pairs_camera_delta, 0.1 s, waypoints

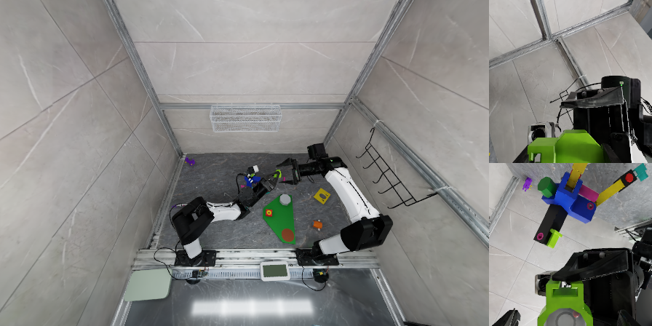R 174 52 721, -88 20 43, 9 96 -25, 78. L 153 58 727, 73 -66 19, 4 -24 -97, 49. Camera 910, 0 -65 -76

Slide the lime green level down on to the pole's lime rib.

R: position x=-3 y=+0 z=+1 rotation rx=+1.0 ry=+0.1 rz=-0.2 grip=+1 | L: position x=+0 y=+0 z=+0 rotation rx=-0.1 ry=+0.0 rz=+0.0 grip=-43
